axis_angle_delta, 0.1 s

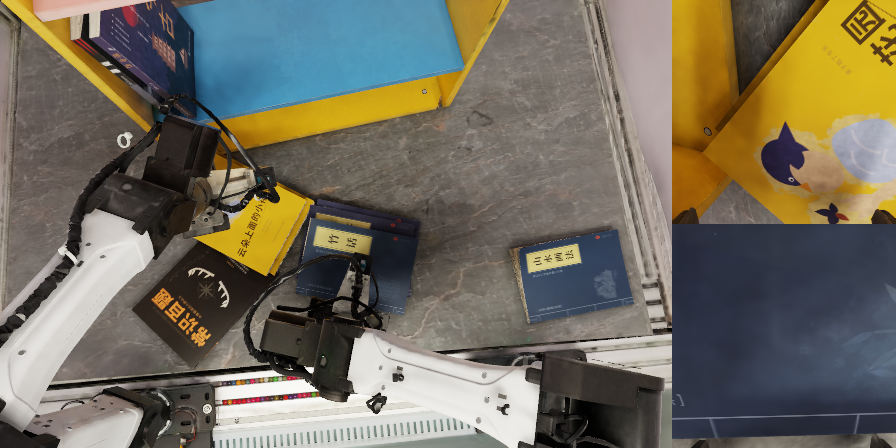R 118 -21 24, 18 -7 -98, -32 -95 1, 76. L 346 184 97, 39 6 -92, -91 -10 -40, 85. Camera 142 -7 756, 18 -1 -98, -9 -100 0

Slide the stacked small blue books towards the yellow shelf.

right position: -0.1 0.1 -0.7; rotation: 0.64 0.70 0.31 0.4
left position: 0.0 0.0 0.0; gripper: 8.6
